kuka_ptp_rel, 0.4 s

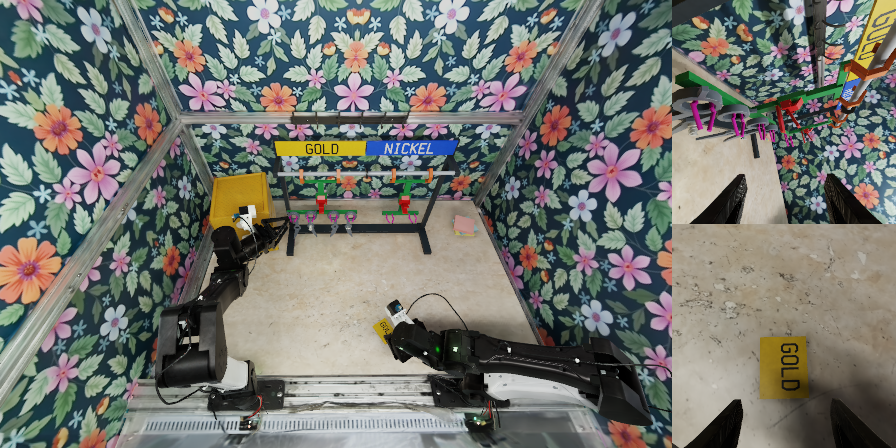R joints 71 56 26 -31 23 34, 141 -112 70, 52 29 -80, 50 -87 1, 62. L joints 6 84 41 43 53 -70, 401 212 253, 68 -73 -2, -24 -25 94, 52. Camera -117 68 886, 63 -1 -77, -1 -100 0

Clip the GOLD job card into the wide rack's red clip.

R: GRIP(62.9)
L: PTP_REL {A1 -5.28, A2 5.35, A3 0.76, A4 5.72, A5 -4.54, A6 -8.65}
L: GRIP(53.4)
